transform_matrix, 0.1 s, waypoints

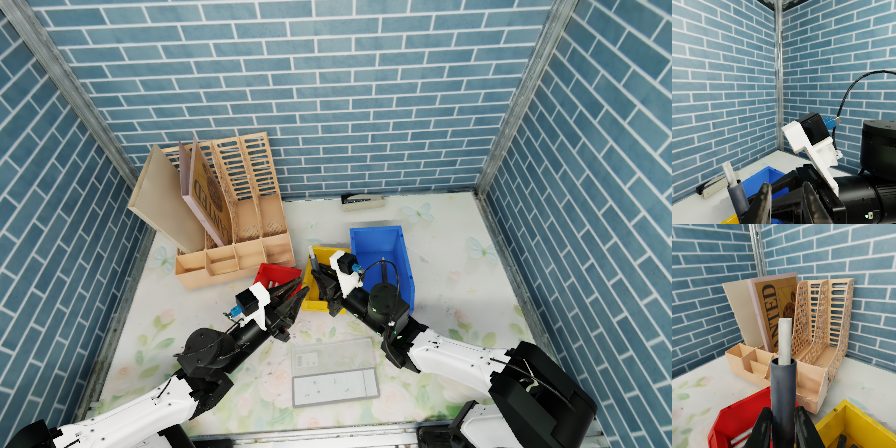R 318 -8 237, 70 72 -1, 71 -69 -11, 14. L 242 26 312, 59 -76 27, -79 -61 -1, 18. Camera -61 -36 888, 62 -2 -79, -6 -100 -2
right matrix: 0.084 0.713 0.696 0.318 -0.074 -0.693 0.718 -0.008 0.994 -0.112 -0.006 0.237; gripper: 0.014
left matrix: -0.170 -0.791 0.588 0.242 0.208 -0.612 -0.763 0.026 0.963 -0.007 0.269 0.312; gripper: 0.018

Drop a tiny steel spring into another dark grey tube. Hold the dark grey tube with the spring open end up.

right matrix: 0.355 0.556 0.751 0.364 0.033 -0.811 0.585 -0.024 0.934 -0.183 -0.307 0.205; gripper: 0.000
left matrix: -0.134 -0.818 0.560 0.235 0.043 -0.569 -0.821 0.022 0.990 -0.086 0.111 0.285; gripper: 0.019
